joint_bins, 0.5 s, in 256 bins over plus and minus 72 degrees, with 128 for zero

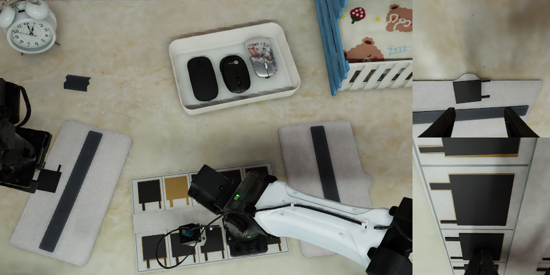R joints 56 102 59 -48 0 -42, 165 -63 18, -1 -3 -100, 99 13 -2, 0. L joints 7 90 55 -46 0 -72, 294 336 60, 15 2 -99, 97 -20 14, 56. Camera 10 13 868, 39 -1 -92, 0 -100 1

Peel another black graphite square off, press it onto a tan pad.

128 112 130 124 128 128 0 128 129 128 128 128 128 166
